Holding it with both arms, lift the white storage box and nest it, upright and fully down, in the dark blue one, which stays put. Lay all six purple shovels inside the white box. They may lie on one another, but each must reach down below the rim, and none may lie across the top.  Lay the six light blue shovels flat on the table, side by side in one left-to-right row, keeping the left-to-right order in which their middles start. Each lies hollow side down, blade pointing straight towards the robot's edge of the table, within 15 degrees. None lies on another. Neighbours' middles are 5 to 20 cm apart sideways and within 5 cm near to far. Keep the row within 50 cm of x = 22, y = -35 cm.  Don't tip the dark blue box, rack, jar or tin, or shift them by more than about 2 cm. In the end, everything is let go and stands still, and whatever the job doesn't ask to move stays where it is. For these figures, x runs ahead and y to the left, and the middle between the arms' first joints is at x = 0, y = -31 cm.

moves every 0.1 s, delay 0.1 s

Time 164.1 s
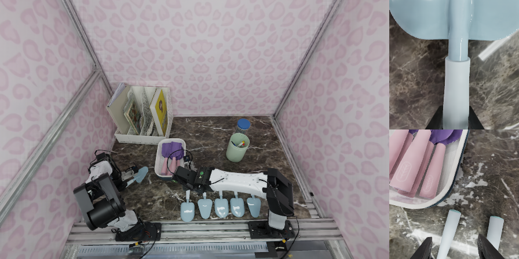C550 R493698335477585548593505536047 L404717329500600504570503429024

R487449512506474515500 L525468527522499483490
R488449511507473515500 L532470532524500482490
R488449510508473516500 L534468537526500482490
R489451508508473516500 L535467540527499482490
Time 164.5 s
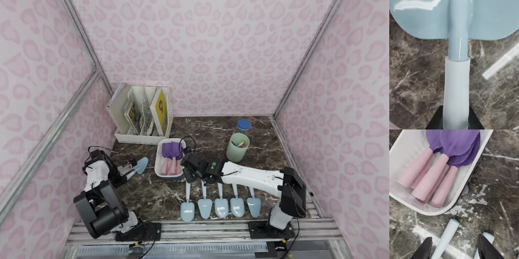C550 R493689341462581544583510555047 L410709336513597522571506430024

R489452507508473516500 L535466543528499483490
R488458503507478514500 L528472536524499487490
R489459501508478515500 L529472535524499487490
R490459501509478515500 L531473534524499486490
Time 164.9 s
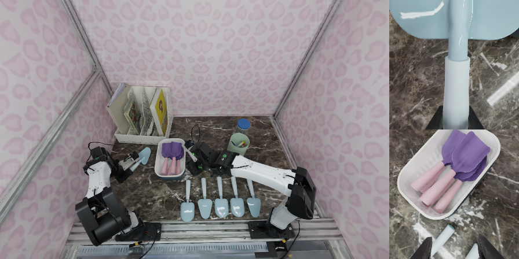C550 R495683345450577539572512569047 L417702345523588542573512433024

R491460500508480515500 L529477528520500487490
R492457502509480516500 L531474529522501486490
R493457501510479516500 L533472531523501486490
R493460499509481515500 L530475526521501487490
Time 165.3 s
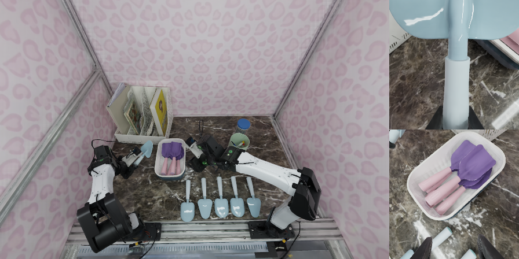C550 R496679348440573532560514579047 L425697352531577555575515436024

R494460498510480516500 L532471527522502486490
R495460497511478516500 L534469527524503485490
R495462496510480516500 L532472523521504487490
R496461496510480516500 L536470521522506486490
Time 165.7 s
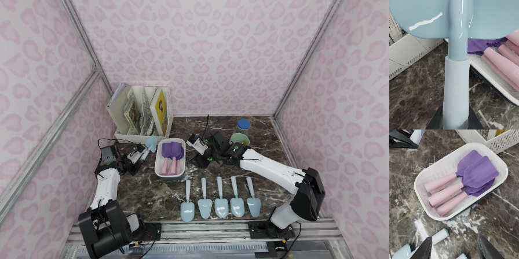C550 R498676351432568526547514587047 L434693357540565565576516437024

R495461494511478517500 L538467521523507484490
R495463493510480516500 L535470517520507486490
R497463494511480516500 L538469514520508485490
R497463492512479517500 L541467512521509484490
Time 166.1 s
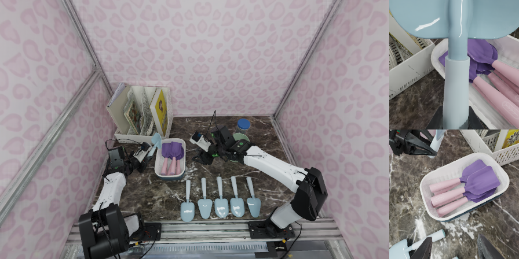C550 R499673352425563519534513593047 L443690362550551570576515436024

R496465492511480516500 L540471508519509485490
R497466491511480517500 L542470504518511484490
R496467490511479517500 L543469502518511484490
R496470490511480517500 L541472500517512485490
